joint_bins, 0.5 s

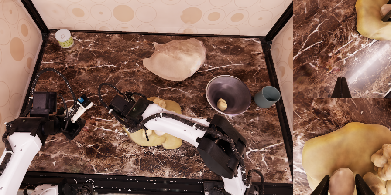R joints 62 118 89 -52 16 30, 270 28 60, 30 -2 -95, 41 -90 15, 44. L joints -3 66 43 -46 21 40, 246 239 120, 35 -36 -86, -71 -70 1, 2. Camera -2 8 866, 42 -1 -91, -1 -100 0

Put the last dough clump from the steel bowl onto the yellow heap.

129 126 129 126 129 129 120 128 128 128 128 128 128 3
